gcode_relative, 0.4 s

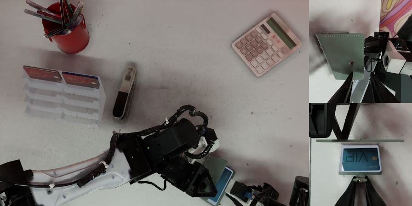R 159 -189 18, 25 68 -69, 93 -36 -1, 21. L 157 -115 81, -30 -77 -56, -20 -53 83, 34. Camera 158 -5 817, 23 6 -97, 18 -98 -1

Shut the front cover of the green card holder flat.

T1 G91 G1 X0.0 Y0.0 Z0.0 A0.0 B0.0 C0.0 S0.0
T2 G91 G1 X-3.3 Y-9.3 Z-7.7 A-0.1 B-0.1 C0.1 S35.1
